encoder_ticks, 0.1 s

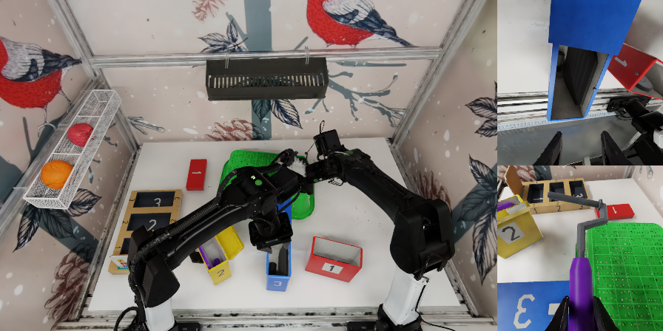R joints 20 107 90 -40 -48 -49, 387 -41 195, 10 81 -57, 99 -12 -1, 21. L joints -53 104 104 -82 18 -61, 179 -12 200, -17 -27 -95, 16 -96 25, 36. Camera -109 48 894, 63 2 -78, 0 -100 -3
2270,3264,3076,1591,1504,1485,21,1449,3229,3229,1112,2250,1353,36

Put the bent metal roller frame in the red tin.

2270,3264,3076,1591,1504,1485,0,1491,3162,3166,1175,2277,1343,36
